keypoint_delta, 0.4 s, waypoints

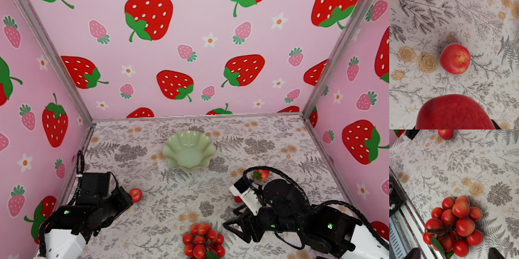R 99 612 204, -73 65 23, 58 40 71, 62. L -247 665 273, 7 86 50, 78 -36 52, 54. Camera 804, -1 75 67, 100 2 0

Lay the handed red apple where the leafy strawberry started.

R464501452554564480510499510 L389536506454541449514513414
